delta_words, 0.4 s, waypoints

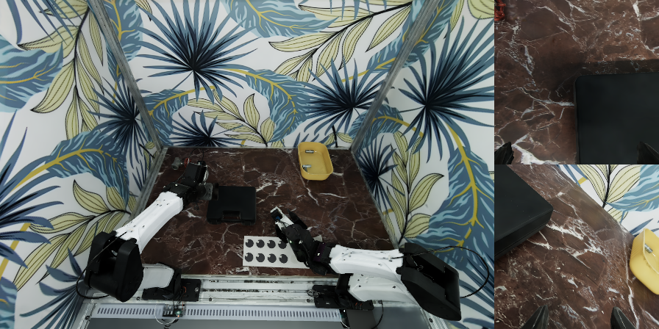R 151 745 388, -19 36 91, 76 -54 37, 48. L -174 718 495, 7 79 61, 100 -2 -9, 93. Camera 870, 0 75 66, 100 -1 0

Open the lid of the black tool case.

R left 105 down 20 near 30 tipaway 4 ccw 12 tipright 28 close 1 L right 25 down 38 near 74 tipnear 29 ccw 3 tipleft 3
